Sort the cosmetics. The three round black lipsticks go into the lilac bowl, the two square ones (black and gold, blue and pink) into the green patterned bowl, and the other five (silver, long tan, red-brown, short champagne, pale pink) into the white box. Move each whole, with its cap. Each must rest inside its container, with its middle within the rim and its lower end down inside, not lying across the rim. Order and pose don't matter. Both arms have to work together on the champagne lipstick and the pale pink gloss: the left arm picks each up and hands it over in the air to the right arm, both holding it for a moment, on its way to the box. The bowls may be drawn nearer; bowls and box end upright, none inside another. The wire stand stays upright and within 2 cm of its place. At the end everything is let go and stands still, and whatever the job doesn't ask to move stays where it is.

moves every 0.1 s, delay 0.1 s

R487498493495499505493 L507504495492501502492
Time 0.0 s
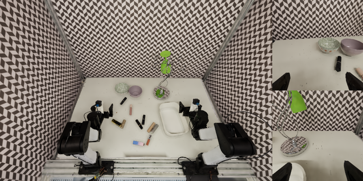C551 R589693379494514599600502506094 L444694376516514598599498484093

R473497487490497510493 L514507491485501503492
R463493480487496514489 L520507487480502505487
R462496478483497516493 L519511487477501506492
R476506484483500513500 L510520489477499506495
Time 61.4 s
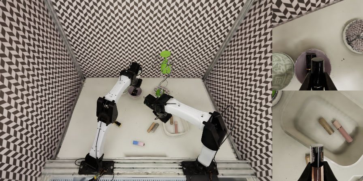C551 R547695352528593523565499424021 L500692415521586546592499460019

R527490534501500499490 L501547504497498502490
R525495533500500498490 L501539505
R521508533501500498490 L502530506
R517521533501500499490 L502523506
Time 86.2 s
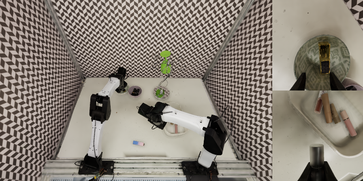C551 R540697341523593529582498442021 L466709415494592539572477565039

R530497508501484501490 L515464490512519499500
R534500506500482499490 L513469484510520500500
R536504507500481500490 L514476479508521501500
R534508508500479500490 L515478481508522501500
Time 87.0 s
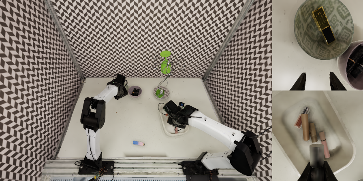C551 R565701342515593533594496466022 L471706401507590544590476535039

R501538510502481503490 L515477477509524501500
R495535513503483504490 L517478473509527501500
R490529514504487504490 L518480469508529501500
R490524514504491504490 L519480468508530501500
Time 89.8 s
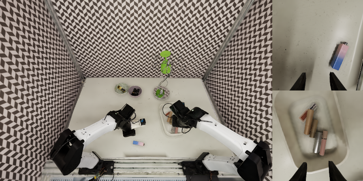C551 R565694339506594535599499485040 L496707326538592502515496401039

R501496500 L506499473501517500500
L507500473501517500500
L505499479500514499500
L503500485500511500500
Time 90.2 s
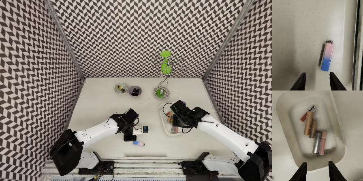C551 R565693339507593536599499484040 L498709320537593497499497400039

L503502487500510500500
L504503487500510500500
L503505488499510500500
L503505490500509500500
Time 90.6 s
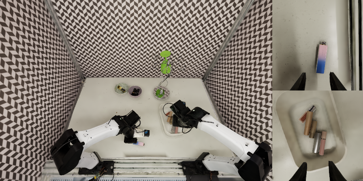C551 R565693339507593536599499484040 L499710317535593495491498400039

L504505490500509499500
L505504490500509499500
L504502492500507499500
L503500495500505499500
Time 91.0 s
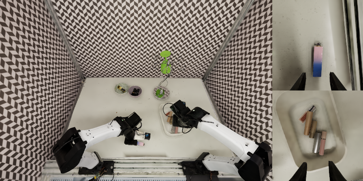C551 R565693339507593536599499484040 L500712315534594493485498401039

L502498496500503498500
L502498497
L501498497
L501498496
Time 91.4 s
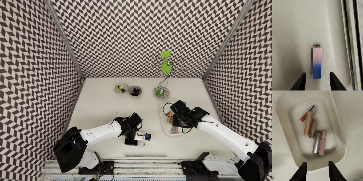C551 R565693339507593536599499484040 L500712315534594493483498401039

L501498496
L501497497
L502497498
L501497498
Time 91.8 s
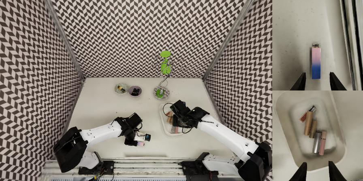C551 R565693339507593536599499484040 L500713315534594492482498402039

L501497499
L501498499
hold
hold
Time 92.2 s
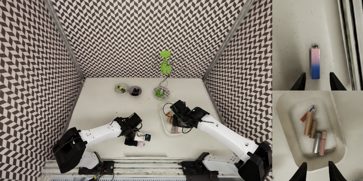C551 R565692340507593536599499484040 L500712314535593492482498402039

hold
L505514501
L510528502
L510528502
L511527503
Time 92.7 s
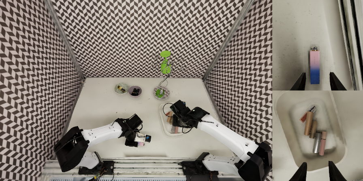C551 R565692340507593536599499484040 L501718313534594490480497402039

L513521506
L511515506
L506511505
L503506504
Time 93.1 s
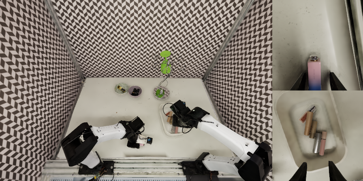C551 R565692340507593536599499484040 L504722314535593491479498402039

L501505503
L500505502500498502500
L499505502499498502500
L499505502499498502461
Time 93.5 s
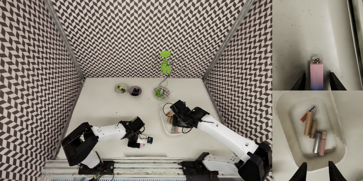C551 R565692340507593536599499484040 L504722314536593491480498402039

L499503502500498502461
L499501501500499502482
L499501502500499502483
L499501502501499502483
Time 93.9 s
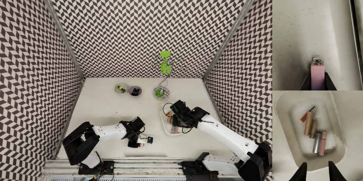C551 R565692340507593536599499484040 L505723314536593491481498402018

L496486506500497501490
L494470511500494500490
L490455523500488498490
L488444535500481496490
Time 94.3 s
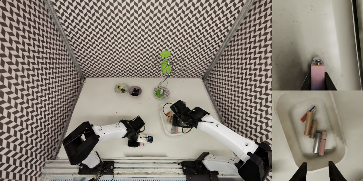C551 R565692340507593536599499484040 L503718317534594492486497401018

L484442540500478495490
L481446539498477496490
L485463521497485497490
L491477506498492498490
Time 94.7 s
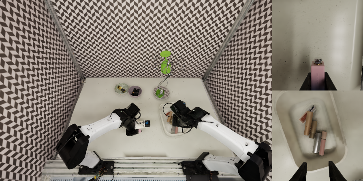C551 R565693339507593536599499484040 L499703332538592503510499401018

L496488495498498498490
L499490495
L501489497500500497490
L502488498501500496490
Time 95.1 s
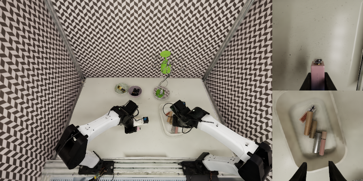C551 R565693339507593536599499484040 L498703331536593501513496401018

L503489498501500496490
L503491499501501496490
L503496500
L502499500
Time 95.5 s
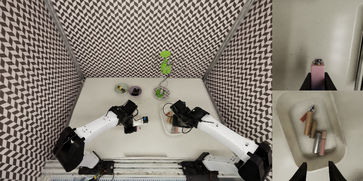C551 R565693339507593536599499484040 L498700330539592502513497401018

hold
hold
hold
hold
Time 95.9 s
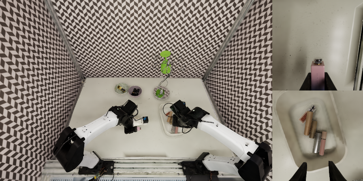C551 R565693339507593536599499484040 L498700330540592502512496401018

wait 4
L495499516500492499490
L490498530499483498490
L485497542499476497490
L485498545498473497490
L486499544498472497490
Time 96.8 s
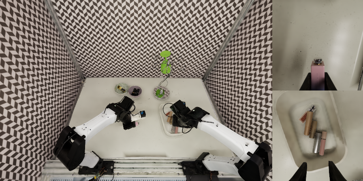C551 R565693339507593536599499484040 L494699341541591509530496405018

L486498545498471496490
L485498546498470496490
L483498547498470497490
L483499548498470497490
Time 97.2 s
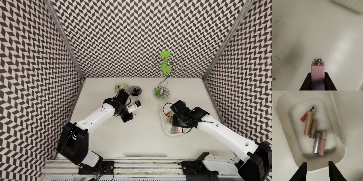C551 R565693339507593536599499484040 L490697354541589519554492416018

L482499548498469497490
L481499548498469497490
L481499548499469497490
L481499548499468497490
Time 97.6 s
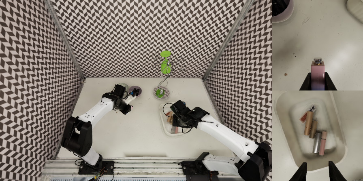C551 R565693339507593536599499484040 L485696368538588528575489435018

L480500548499468497490
L479501549498468497490
L478501550499467497490
L478503549499467497490
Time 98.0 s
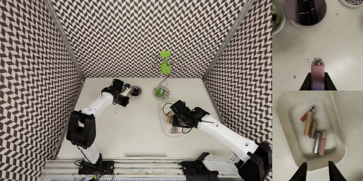C551 R565693339507593536599499484040 L480694382532587537590485458018

L478503548498467497490
L477504548498467497490
L476505548498467498490
L474509544497467498490
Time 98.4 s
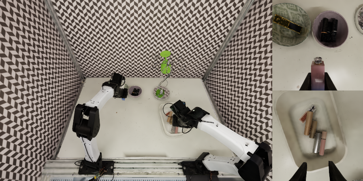C551 R565693339507593536599499484040 L476693397525586545597480485018

L474512542496467498490
L473515541496466498490
L473517540495466498490
L473522538495466498490
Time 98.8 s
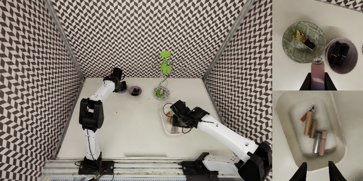C551 R565693339507593536599499484040 L471694412515586550596476513018

L472526537495466498490
L473535531495469499490
L475541526495471499490
L479542515495479501490
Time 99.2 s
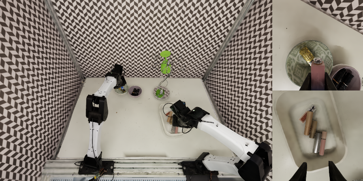C551 R565693339507593536599499484040 L467700425505586551588472538018

L483539508496486502490
L487526502497491503490
L489516502499493503490
L489513502500494503490
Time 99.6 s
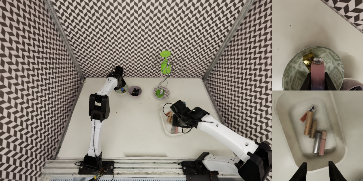C551 R565693339507593536599499484040 L465706426502588548585473545018

L490513502500494503490
L490514502499495503514
L490514500499495503513
L491514500498496503512
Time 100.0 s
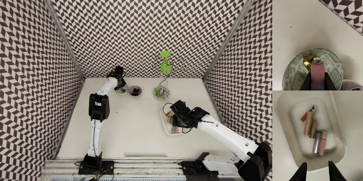C551 R565693339507593536599499484040 L464706427500587549584473547030

L493513499498497502500
L496509499
L498504499
L500485495
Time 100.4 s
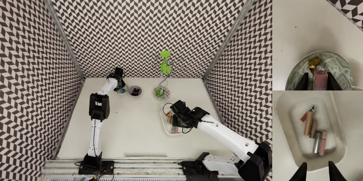C551 R565693339507593536599499484040 L462710426497588548583476550030

L501468491
L502448485500501500509
L503428482501501500509
L503431486503501499505
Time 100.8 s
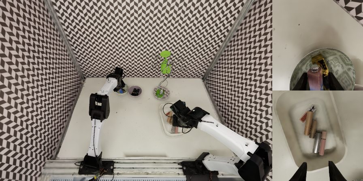C551 R565693339507593536599499484040 L462707424496590544583478551039

L504443488504501499500
L504463488
L504477490
L505480492
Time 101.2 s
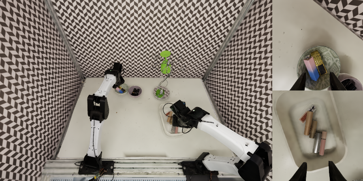C551 R565693339507593536599499484040 L462697423496588546583477551039

L505480493
L504479495
L503480497503501499500
L503487499
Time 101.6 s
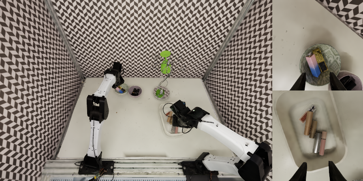C551 R565693339507593536599499484040 L461693421496588547583477551039

L503495501
L503502501
L502504501
L501504502
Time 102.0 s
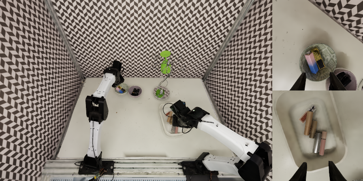C551 R565693339507593536599499484040 L462691421497588548583476550039

L501504502
L501504502
L500505501
L500506500
L500507500
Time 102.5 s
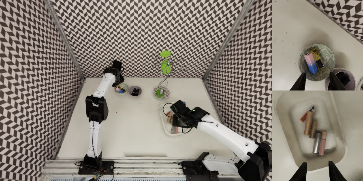C551 R565693339507593536599499484040 L462690421498587549583475550039

L500506500
L500506500
L500506500
L500506500
L500506501
L500506500
L500505500
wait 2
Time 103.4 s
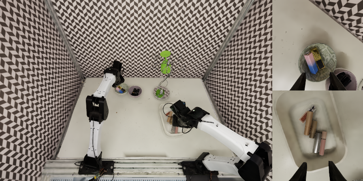C551 R565693339507593536599499484040 L462692421497588548583475550039

hold
hold
hold
hold
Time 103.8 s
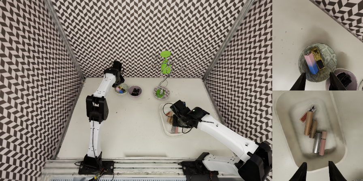C551 R565693339507593536599499484040 L462692421497588548583475550039

hold
hold
hold
hold
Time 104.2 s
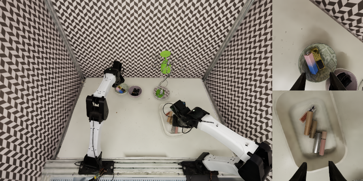C551 R565693339507593536599499484040 L462692422497588548583475550039

hold
hold
hold
hold
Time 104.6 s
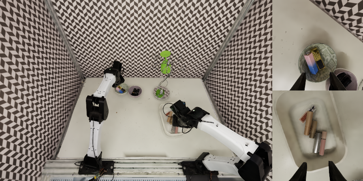C551 R565693339507593536599499484040 L462692422497588548583475550039

done
